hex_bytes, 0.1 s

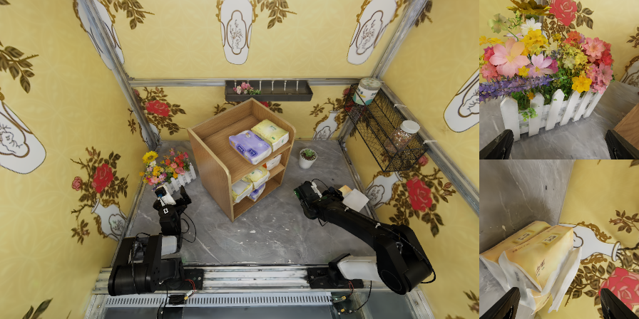R 394 770 408, 74 45 51, 39 -89 22, 78. L -304 777 449, -27 15 95, 93 -20 29, 89. Camera 902, -1 77 63, 100 1 0

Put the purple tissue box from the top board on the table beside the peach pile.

85985D7A87EE8B67BC011800800800800800800000
